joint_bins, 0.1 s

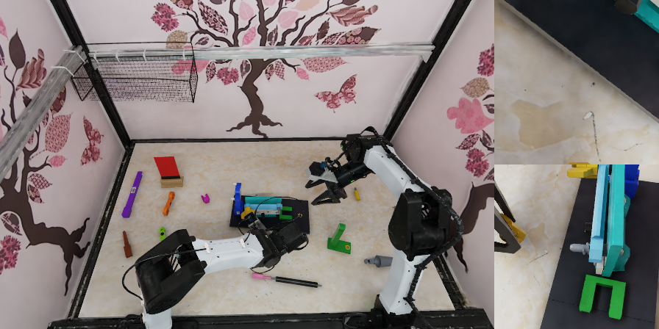R joints 4 113 98 -79 -49 -93, 349 -152 171, -10 74 -66, 99 11 -3, 60. L joints -63 105 65 -29 -23 -90, 240 -17 48, 51 -10 -85, 42 -83 36, 49. Camera -126 64 894, 64 -1 -77, -3 -100 0

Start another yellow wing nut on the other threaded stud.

128 128 128 128 128 128 172 126 132 126 146 119 127 18
